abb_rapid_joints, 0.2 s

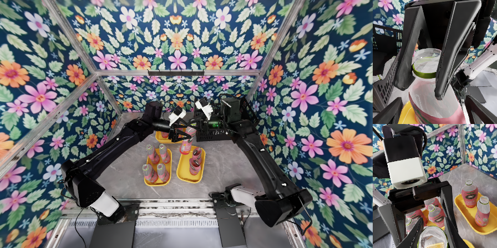R joints 11 70 77 -33 -57 -2, 289 -108 383, 32 91 -27, 84 -41 -35, 27. L joints -38 99 94 -24 57 10, 271 -93 343, -16 -95 -27, -96 9 25, 79. Camera -56 -50 803, 63 -7 -78, -11 -99 0
T_ROB_R: MoveAbsJ [11.1,70.5,76.9,-33.3,-57.1,-1.9], vmax, fine, tool0;
T_ROB_R: g_MoveTo 27.3;
T_ROB_L: MoveAbsJ [-38.2,99.1,94.0,-23.6,57.0,10.2], vmax, fine, tool0;
T_ROB_L: g_MoveTo 79.1;

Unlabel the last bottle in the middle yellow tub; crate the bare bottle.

T_ROB_R: MoveAbsJ [11.3,70.3,77.2,-31.2,-57.5,-1.6], vmax, fine, tool0;
T_ROB_R: g_MoveTo 0.0;
T_ROB_L: MoveAbsJ [-38.7,100.3,92.7,-20.8,56.6,9.3], vmax, fine, tool0;
T_ROB_L: g_MoveTo 70.9;
